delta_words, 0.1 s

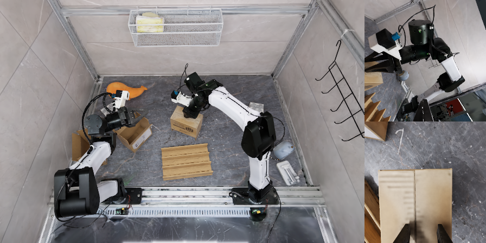R 20 769 503, -35 93 14, 43 2 90, 32. L -151 618 414, 95 -11 29, 1 -92 -40, 0. Camera 922, -1 86 51, 100 1 0

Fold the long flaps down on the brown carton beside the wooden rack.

R right 2 down 2 near 5 tipnear 1 ccw 1 tipright 1 close 2 L left 1 up 3 away 1 ccw 1
